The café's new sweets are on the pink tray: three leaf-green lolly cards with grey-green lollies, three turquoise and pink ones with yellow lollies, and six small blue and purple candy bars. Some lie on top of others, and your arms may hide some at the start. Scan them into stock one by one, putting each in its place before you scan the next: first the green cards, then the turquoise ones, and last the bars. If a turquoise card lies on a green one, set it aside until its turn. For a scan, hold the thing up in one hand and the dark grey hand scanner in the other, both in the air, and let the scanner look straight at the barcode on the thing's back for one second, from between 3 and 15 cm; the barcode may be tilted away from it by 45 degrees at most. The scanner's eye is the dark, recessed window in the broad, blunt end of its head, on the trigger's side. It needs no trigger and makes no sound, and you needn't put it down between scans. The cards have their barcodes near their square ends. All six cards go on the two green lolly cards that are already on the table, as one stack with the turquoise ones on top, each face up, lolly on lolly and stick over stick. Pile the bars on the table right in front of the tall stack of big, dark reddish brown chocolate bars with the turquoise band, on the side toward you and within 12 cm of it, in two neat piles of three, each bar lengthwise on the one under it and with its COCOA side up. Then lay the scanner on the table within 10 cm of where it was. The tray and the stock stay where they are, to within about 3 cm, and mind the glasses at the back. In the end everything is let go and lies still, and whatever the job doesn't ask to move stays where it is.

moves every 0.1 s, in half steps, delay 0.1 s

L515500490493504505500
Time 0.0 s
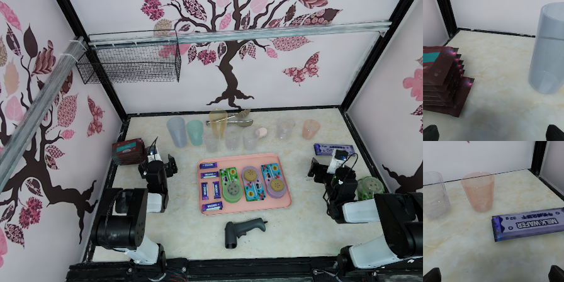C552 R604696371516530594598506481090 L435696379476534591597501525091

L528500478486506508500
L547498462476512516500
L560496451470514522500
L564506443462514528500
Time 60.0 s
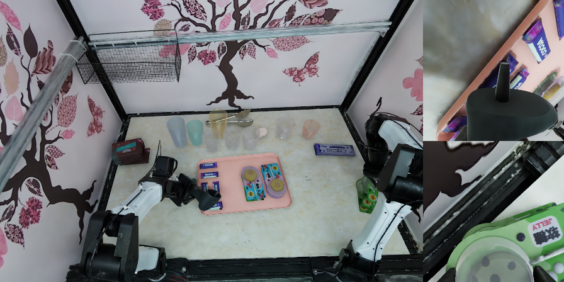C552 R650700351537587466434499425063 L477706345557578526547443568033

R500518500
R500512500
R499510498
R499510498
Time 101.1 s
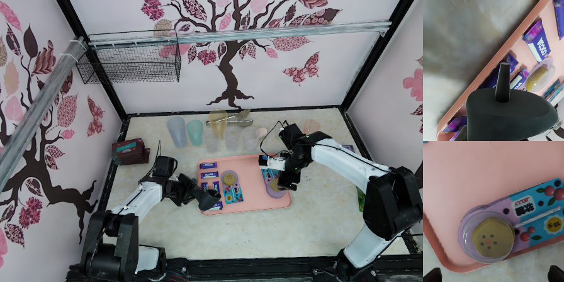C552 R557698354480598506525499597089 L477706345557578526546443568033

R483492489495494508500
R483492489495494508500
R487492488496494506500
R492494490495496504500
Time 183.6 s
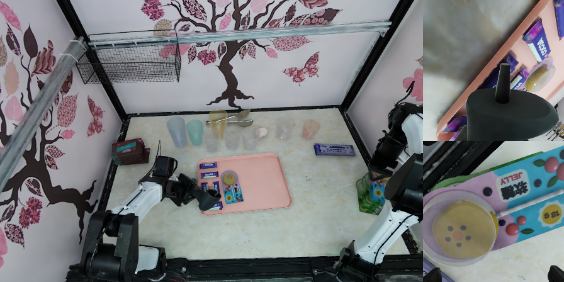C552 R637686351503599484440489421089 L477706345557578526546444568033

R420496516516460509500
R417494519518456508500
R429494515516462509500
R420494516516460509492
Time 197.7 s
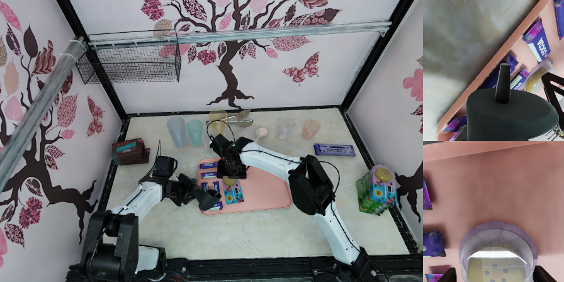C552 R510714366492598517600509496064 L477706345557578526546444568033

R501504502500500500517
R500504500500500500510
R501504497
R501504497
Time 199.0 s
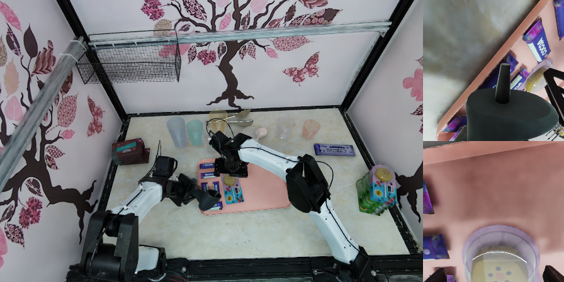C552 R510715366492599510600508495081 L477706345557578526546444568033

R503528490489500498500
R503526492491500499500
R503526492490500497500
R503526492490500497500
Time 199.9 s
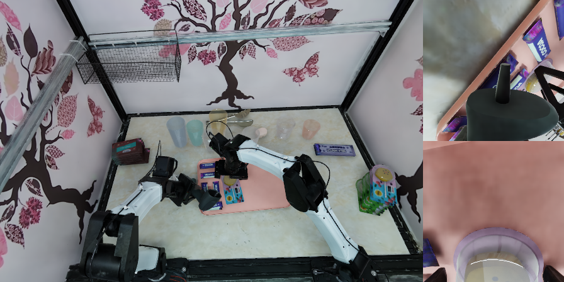C552 R510717366492599507600508494081 L477706345557578526546444568033

R503508497
R503508497
R503506497
R503508497
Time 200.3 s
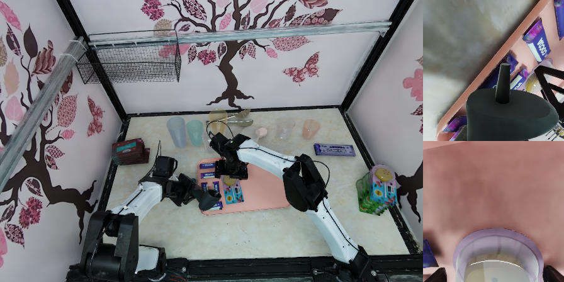C552 R510717366492599506599508494081 L477706345557578526546444568033

R503506497
R503506497
R503506497
R503506497
R503506497
R503506497
R507500497
R509494496
R509498496
R511502496
R511504496
R511508496
R511508496
R511508496
R511506496499500498482
R511508496499500498482
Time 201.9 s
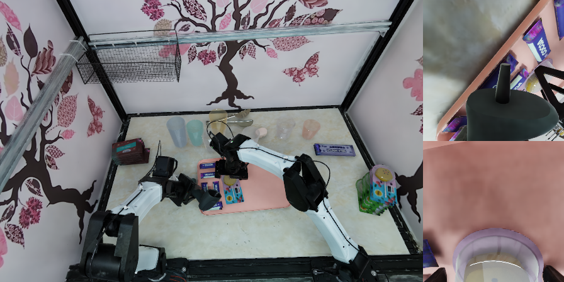C552 R511717366493600507600507494073 L477706345557578526546444568033

R506506498500500500490
R503504497
R503504497
R503504497
R503504497
R503504497
R503504497
R503504497
R503504497
R503504497
R503504497
R503504497
R503504497
R503504497
R503504497
R503504497
R503504497
R499496496500500489511
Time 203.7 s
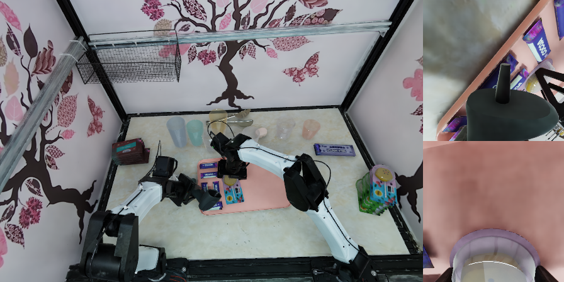C552 R511717366493600506599508493066 L477706345557578526546444568033

R495488498502502478511
R495488498503500480508
R501488497504500483500
R503486497505500492479
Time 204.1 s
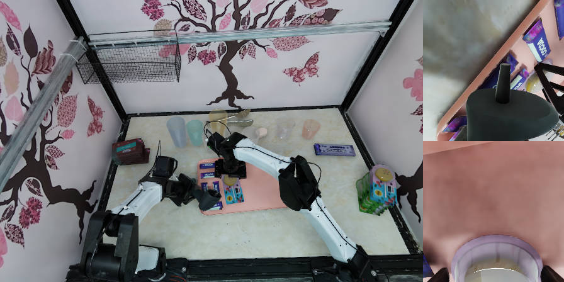C552 R510718366500600505600501493077 L477706345557578526546444568033

R502484499505502496478
R498484501506502498487
R498484501506500498489
R499484503506500498489
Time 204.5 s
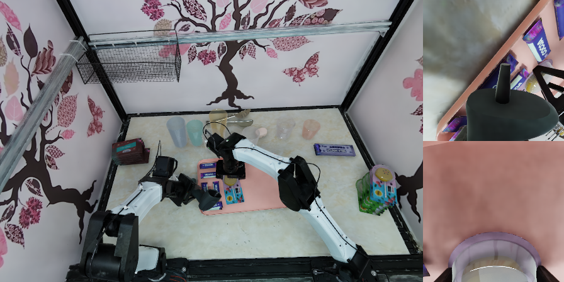C552 R511718366501600505600499492068 L477706345557578526546444568033

R499484503506500498489
R497480503
R495476504
R494474507
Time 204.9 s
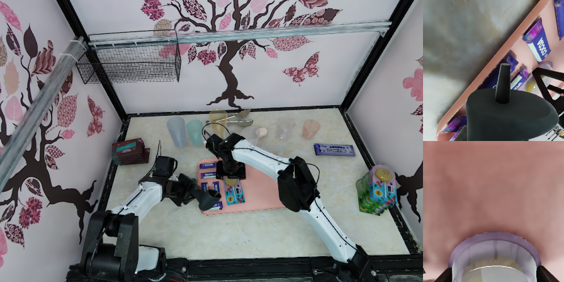C552 R511717365504600506600496493068 L477706345557578526546444568033

R494476507
R492478507
R492482507
R494486507
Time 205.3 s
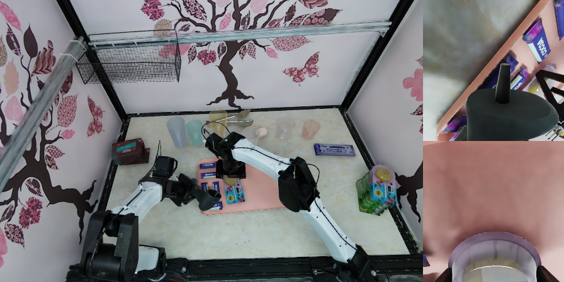C552 R511715365504600506600496493068 L477706345557578526546444568033

R494490507
R493492505
R493492505
R493492505
R493492505
R493492505
R495492504
R495492504
R497492503
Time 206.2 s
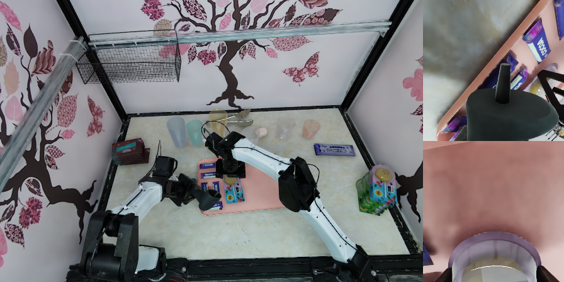C552 R511715366503600507600497493068 L477706345557578526546444568033

R498492501
R498492501
R497494499
R498494501
R498494501
R498494501
R500494500
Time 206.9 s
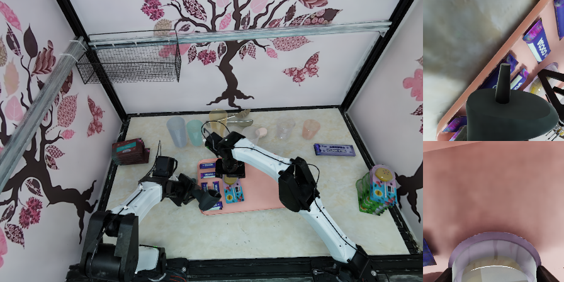C552 R510715366503600507600498493068 L477706345557578526546444568033

R500494500
R500494500
R500496500
hold
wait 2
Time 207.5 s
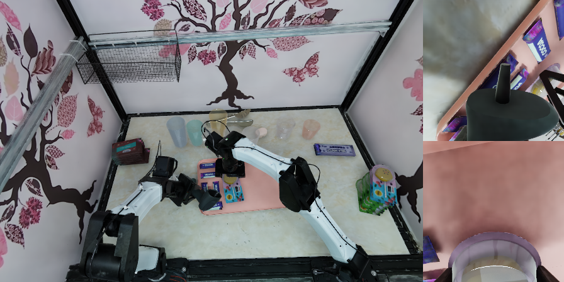C552 R510714366502600507600498493068 L477706345557578526546444568033

hold
R502486499
R502470499
R504452500495504504490
R508444499490510508490
R519454495482518514490
R532466494474526516490
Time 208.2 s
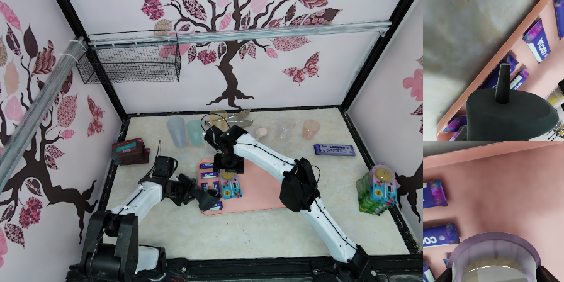C552 R508705367495600508599505491068 L477706345557578526546444568033

R536474494469532521490
R531472492466534524490
R523474487465534526490
R517480478463534525490
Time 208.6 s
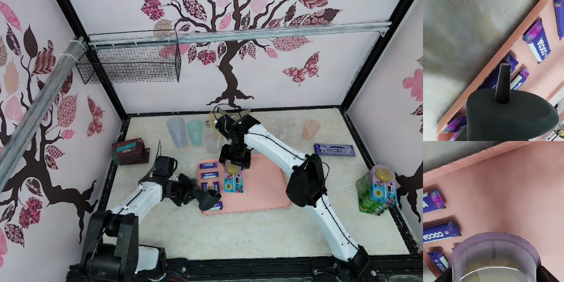C552 R514699369484599498595515473068 L477706345557578526546444568033

R512484472461532526490
R508486471459532527490
R505486468456532526490
R500486468456532526490
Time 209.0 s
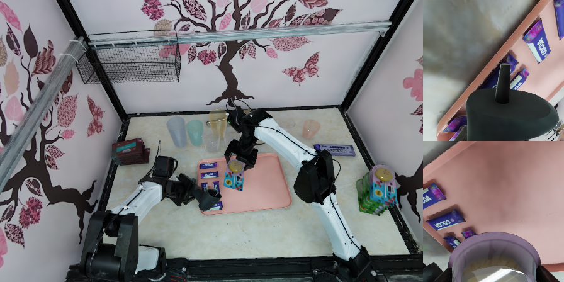C552 R516695367470594487587522455067 L477706345557578526546444568033

R498490462456532526490
R494490457454532524490
R488488458454532526490
R484488463457530527490
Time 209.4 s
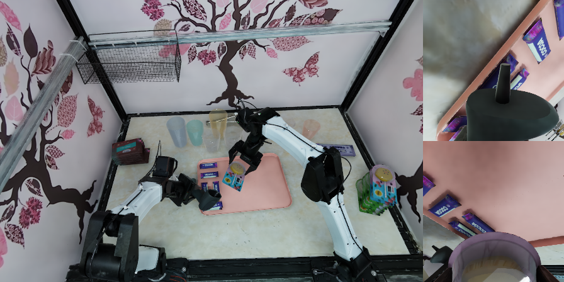C552 R517693362457587475576520438067 L477706345557578526546444568033

R487494471467522519490
R484496476471518518490
R485496478474516516490
R488498475472516515490
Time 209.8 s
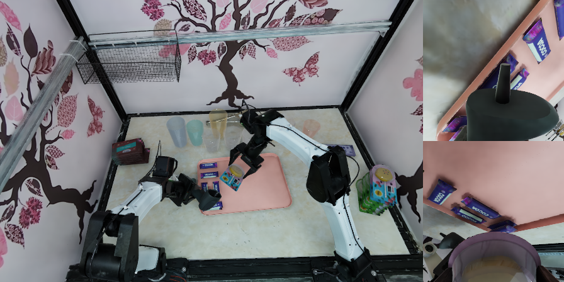C552 R515692358448580469568517429067 L477706345557578526546444568033

R491498478473514513490
R491498482475514514490
R492500480473514513490
R494500479475514512490
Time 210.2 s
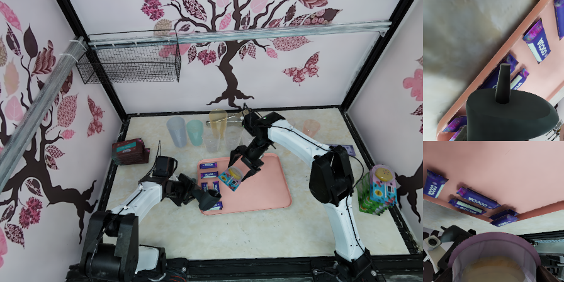C552 R515692355442573465562512423067 L477706345557578526546444568033

R494498485480510510490
R495498491486506508490
R496500495490504506490
R499502496491504505490
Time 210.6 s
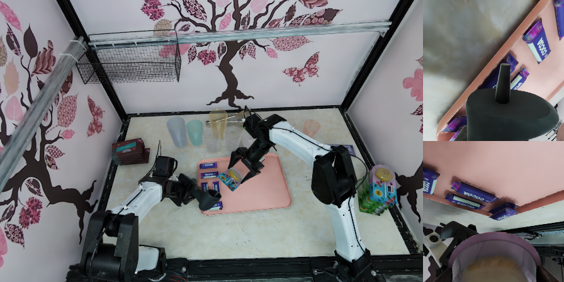C552 R514691354440571464560511421067 L477706345557578526546444568033

R499502496491502505490
R500504496491502504490
R500504496491502504490
R502506493492502501490
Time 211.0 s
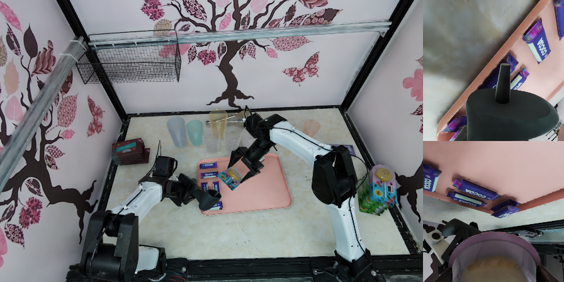C552 R514690354438569464559511420067 L477706345557578526546444568033

R502508493494500500490
R500508496
R499506498
R500506500
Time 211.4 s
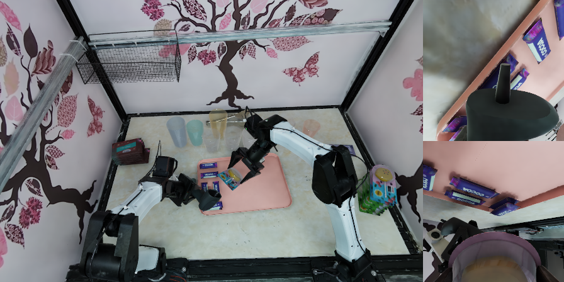C552 R514691353437568462559510420067 L477706345557578526546444568033

R500506500
R500506500
R500506500
R500506500
R500506500
R500506500
R500506500
R500504500
R500504500
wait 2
R526498501504498494490 L507498495504508505490
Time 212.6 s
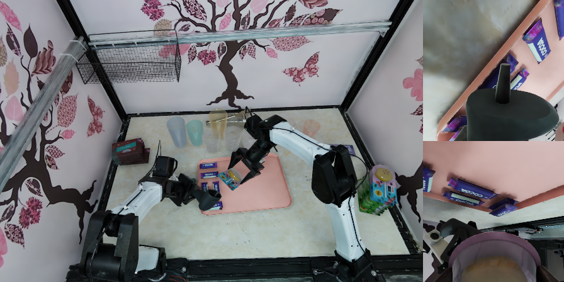C552 R514691353438568462559509420067 L477706345557578526546444568033

R552496501507498491490 L513496490508514510490
R580494501512496487490 L521494488512522515490
R599490500516496485490 L522492485514526518490
R601478495520494486490 L521490488516526519490
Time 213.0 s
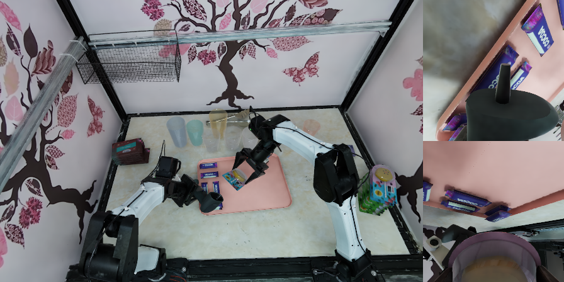C552 R522694354440571462559506419067 L480706342556580523555444562033

R600468493525492486490 L520488490517526521490
R600470491524490484490 L519484495519526522490
R601476490523490482490 L519484495521526522490
R576484492518490485490 L511486500517518517490
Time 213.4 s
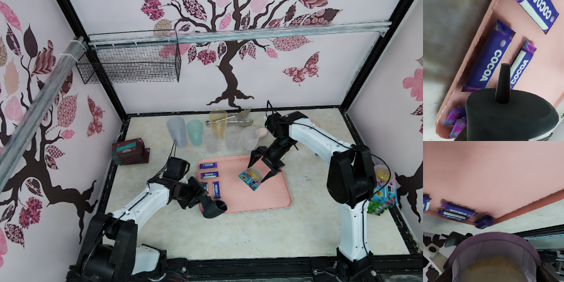C552 R536690355445577467560510421067 L484705340552583521568445549033

R577484489518490485490 L508488499515518516490
R584484489518490485490 L511486500517520517490
R598480487519490482490 L520484496519524521490
R580480490516492485490 L515484501517518515490
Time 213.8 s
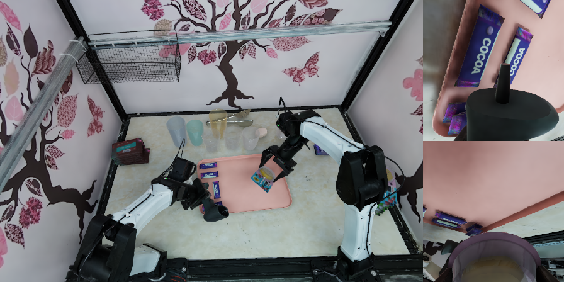C552 R548690354450581470563511423067 L487705338548585519576448539033

R580480490515490483490 L513484501517518515490
R582484485515488483490 L511484502517520517490
R597484484516488481490 L519484499518526519490
R578484485513492484490 L513484501517520515490
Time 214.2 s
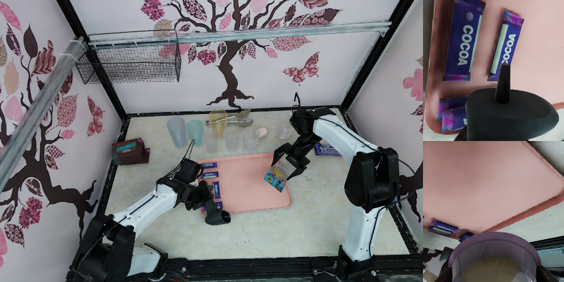C552 R559689355454585474565512425067 L490704336545587519583451527033

R580482486515492483490 L511488502515520516490
R584484484514490482490 L513492499514522518490
R596484482514488480490 L520488496514526520490
R578484485512490482490 L513492501512520515490
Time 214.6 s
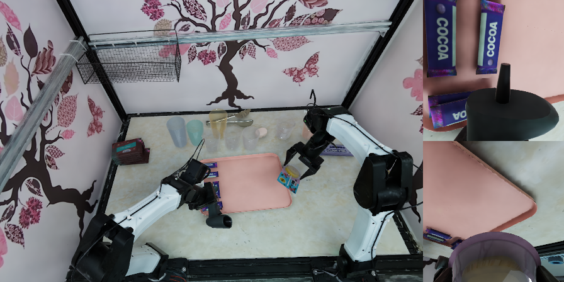C552 R570687355459589478567513426067 L493703334542589518588455514033

R580484484512490482490 L511494500511520517490
R583484481512488480490 L510498498512522519490
R596482482513488478490 L519494495514528520490
R577484483510490481490 L513494499512520515490
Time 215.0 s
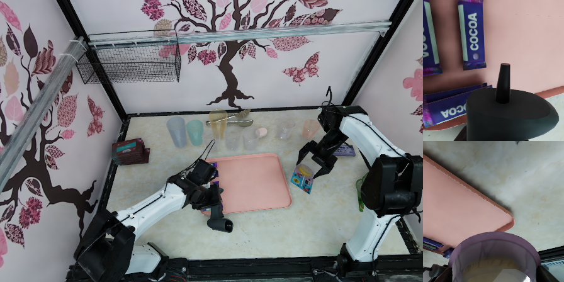C552 R582686355465592482569513428067 L496702333539591517592460502033

R577484483510490481490 L511494500513520516490
R581484481512488480490 L513496499512522519490
R594480483513488478490 L519494495514528520490
R577482483510490481490 L513494499511520517490
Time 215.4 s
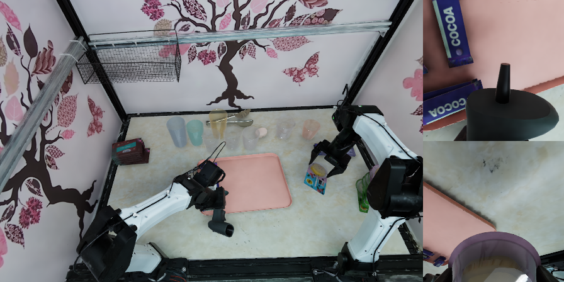C552 R593685355471595486571512430067 L500702331536592516593466489033

R577482483510488481490 L509496501511520517490
R580482486512488480490 L511498500511522517490
R594478487513488478490 L517498495512528519490
R577478489512490480490 L512496498510522515490
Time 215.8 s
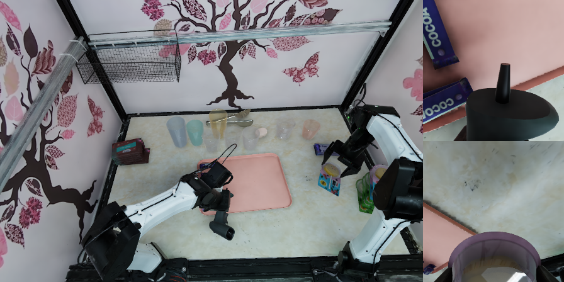C552 R605685354476596488573510432067 L503702329532594514593471477033

R578474491513488478490 L513496499511522517490
R581472494515486477490 L511498500511524517490
R595468495518488476490 L517498495510530520490
R578472495515490479490 L510498498508522516490
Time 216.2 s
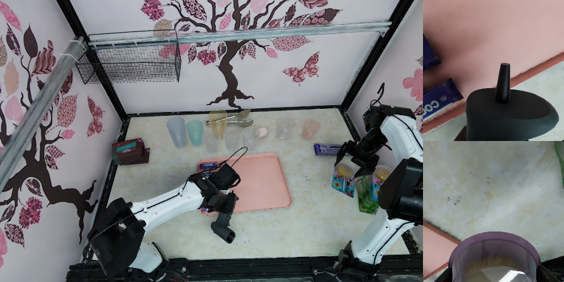C552 R616684353481598491575509435067 L506702328529595513591477465033

R578472497515490477490 L510498498509522518490
R584470500516488475490 L509500496511524517490
R598468503518488474490 L514500492510530520490
R580472501515492477490 L509500496509524518490
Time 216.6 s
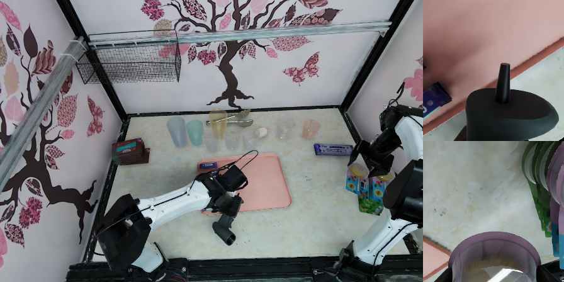C552 R627683352486599495577508437067 L510702326526596511587482453033

R582476502514490475490 L510498498509524518490
R584482501511488474490 L509500496510526520490
R594482504513488473490 L513500495511530522490
R585488503512492476490 L520502490511538523490
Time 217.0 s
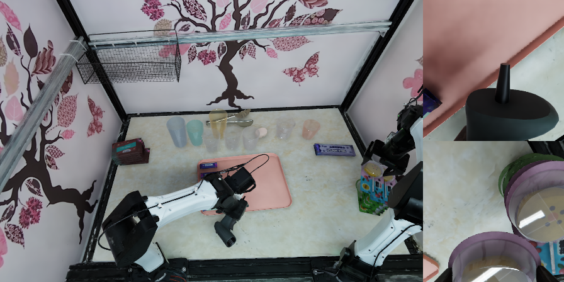C552 R637680352493600501579506439067 L513702324522597510580488442033

R566498504509492479490 L521502488512542525490
R545504506504492483490 L524504484510548526490
R537506507503494486490 L522506485508550527490
R538510504503496486490 L522508485507552529490
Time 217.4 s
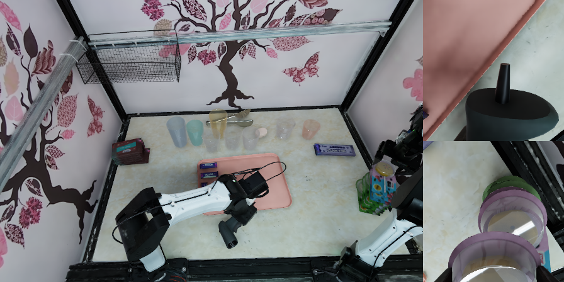C552 R644680352497600504581505442067 L520702321517598508566495425033

R544510502503498486490 L519508484507552529490
R539516500503498486490 L519510482507552529490
R530524499501498487490 L514510482507552529490
R523522499500498489490 L506522487506544528490
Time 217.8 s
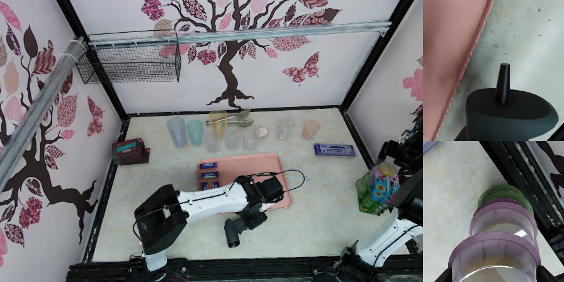C552 R647683352499600506582504442067 L527704317510599506545500411033

R520512503500500489490 L501532491506536526490
R520504503502500489490 L489528498506524521490
R520504501500500489490 L486528503507514517490
R519506499500500489490 L486524508507510512490
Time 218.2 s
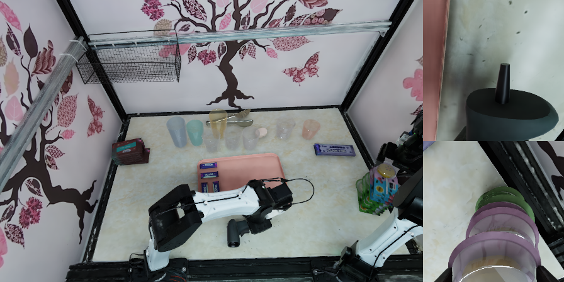C552 R647684353499600506582504443067 L529708315504600504532502405033

R518504497498500490490 L486528508506506510490
R518504497498500490490 L485532506506506510490
R518506497498500490490 L481534505506504510490
R518506497498500490490 L480534504505504513490
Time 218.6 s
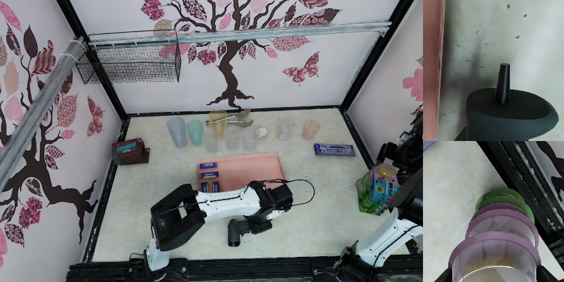C552 R648684353500600506582504443067 L530710316505600505531503405033

R514508497499500492490 L480532504505502513490
R512506498500500494490 L480530504507502512490
R512504498500500494490 L478530504506502510490
R512500498500502494490 L477524502506502510490
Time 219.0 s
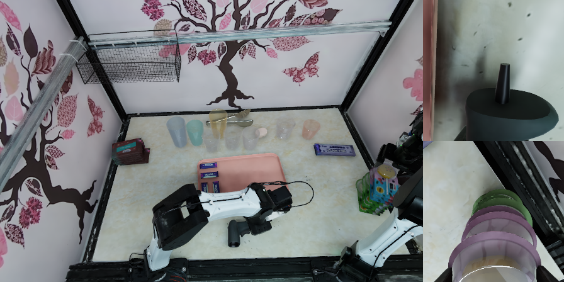C552 R648685352501600506582503443067 L530713316505600505530503405033

R512500498500502494490 L480520504504502511490
R510500498 L480514504504502511490
R506500498 L480514504505502513490
R504498499 L480514504505502513490
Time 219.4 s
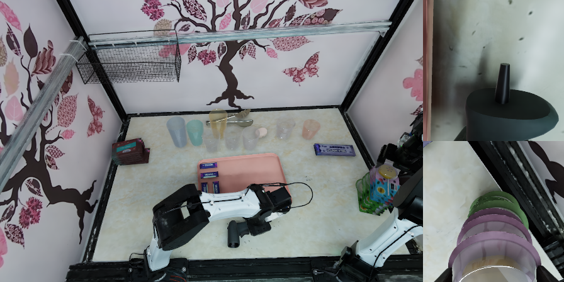C552 R649686352503600505582501443067 L530714316506600505530503405033

L480514504505502513490
R500496500 L482510503504502511490
R500496500 L483506500503502507490
R498496501 L487502499502502506490
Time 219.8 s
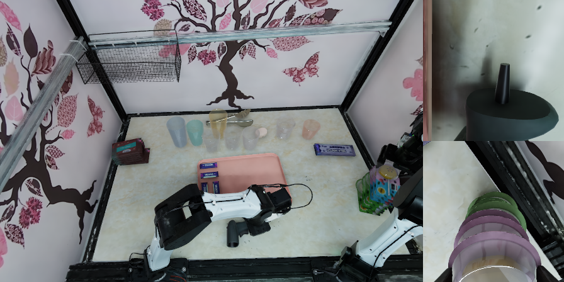C552 R650686352503600505582500443067 L529715316503600507530506405033

R498496501 L489502498
R498496501 L495500498
R498496501
R498496501
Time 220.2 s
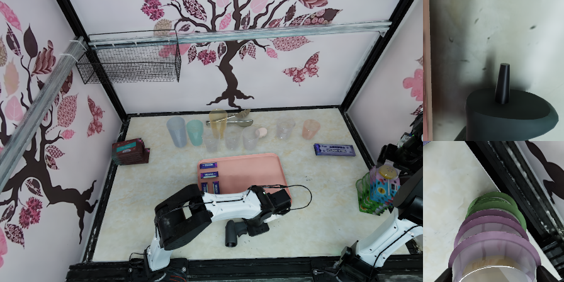C552 R650686352503600505582500443067 L528716316501600508529507405033

R498496501
R498496501502500499523 L500498500500500500528
R498496501502500499523 L500498500500500500528
R500496500502500499516 L502498499499500498525
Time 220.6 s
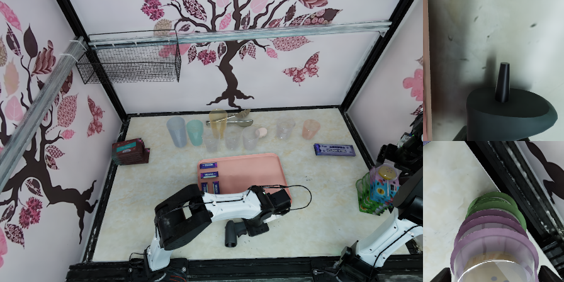C552 R650686352503600505582500443088 L527716316500600507529507404059

hold
L504498500
L504498500
R498486501 L504482500
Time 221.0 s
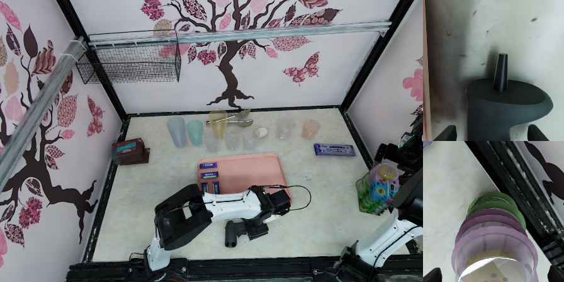C552 R650685352504600506582500443089 L527716316499600507529507404060

R498470501 L504468500
R486456497500492500500 L501444504499498498500
R474448493498484501500 L502420506
R450462481497472503500 L489410517503490492500
R429474476493460505500 L473414524505482490500
